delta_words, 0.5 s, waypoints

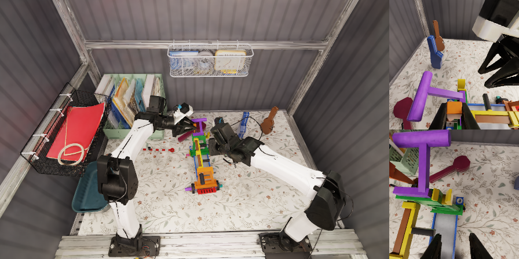R 87 681 467, -25 71 65, 96 13 23, 32. L -9 632 527, 92 37 15, 15 2 -99, 15. Camera 894, 0 78 63, 100 0 0

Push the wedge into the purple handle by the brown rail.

R up 1 tipaway 1 open 1 L left 2 up 6 near 6 tipright 1 close 15
